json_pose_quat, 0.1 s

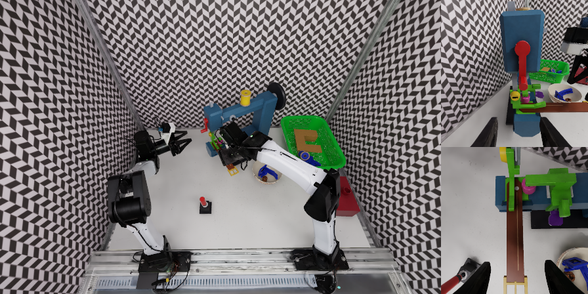R 369 42 219, 48 25 -84, 46 -89 -1, 65. L 444 227 260, 48 -88 0, -88 -48 -4, 44. Camera -120 72 884, 63 1 -78, -1 -100 -2
{"right": {"position": [0.369, 0.042, 0.219], "rotation": [0.070, -0.932, -0.226, -0.275], "gripper": 0.065}, "left": {"position": [0.444, 0.227, 0.260], "rotation": [0.350, 0.601, -0.372, 0.614], "gripper": 0.044}}

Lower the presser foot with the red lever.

{"right": {"position": [0.360, 0.038, 0.237], "rotation": [0.076, -0.931, -0.219, -0.284]}, "left": {"position": [0.430, 0.232, 0.268], "rotation": [0.355, 0.592, -0.382, 0.614], "gripper": 0.045}}
